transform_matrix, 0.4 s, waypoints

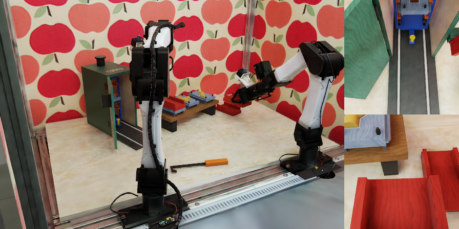R 410 -288 120, 80 21 -57, 25 -97 0, 64. L 377 192 295, 66 24 -71, 34 -94 -1, 79. Camera -699 577 632, 83 -40 -40, -43 -90 0
right matrix: 0.549 0.252 0.797 0.410 0.142 -0.968 0.208 -0.288 0.824 -0.001 -0.567 0.120; gripper: 0.064
left matrix: 0.672 0.336 0.660 0.377 0.234 -0.942 0.241 0.192 0.703 -0.007 -0.711 0.295; gripper: 0.079

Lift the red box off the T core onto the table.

right matrix: 0.522 0.270 0.809 0.385 0.156 -0.963 0.221 -0.324 0.839 0.010 -0.545 0.077; gripper: 0.052
left matrix: 0.671 0.337 0.661 0.377 0.233 -0.942 0.243 0.192 0.704 -0.009 -0.710 0.295
